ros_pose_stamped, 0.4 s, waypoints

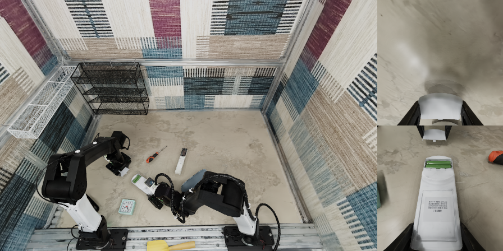R 195 117 15, 48 68 -56, 82 -58 0, 54. L 301 283 30, -3 4 -100, 83 -56 -4, 49. Camera -114 -61 890, 64 0 -77, -2 -100 -1
right_pose: {position: {x: 0.1950, y: 0.1168, z: 0.0149}, orientation: {x: -0.784, y: -0.405, z: -0.417, w: 0.218}}
right_gripper: {position: 0.0545}
left_pose: {position: {x: 0.3014, y: 0.2834, z: 0.0304}, orientation: {x: -0.883, y: -0.470, z: 0.002, w: 0.024}}
left_gripper: {position: 0.0492}

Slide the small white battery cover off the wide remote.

right_gripper: {position: 0.0363}
left_pose: {position: {x: 0.3053, y: 0.2756, z: 0.0199}, orientation: {x: -0.886, y: -0.463, z: 0.009, w: 0.002}}
left_gripper: {position: 0.0441}
